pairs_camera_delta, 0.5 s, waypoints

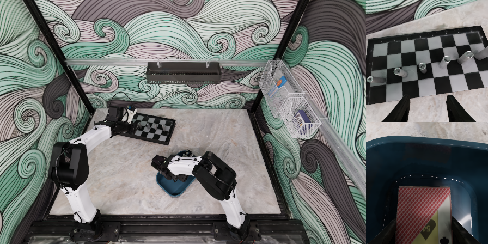R 6 255 946, 35 15 92, 80 47 -38, 63. L -280 22 999, 25 -1 97, 93 29 -24, 49. Camera 909, 1 -65 -76

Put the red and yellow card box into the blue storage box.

R: position x=+1 y=+4 z=+4 rotation rx=-0.3 ry=+0.4 rz=-0.3 grip=-3 | L: position x=+0 y=+0 z=+0 rotation rx=-0.1 ry=-0.1 rz=+0.0 grip=+1
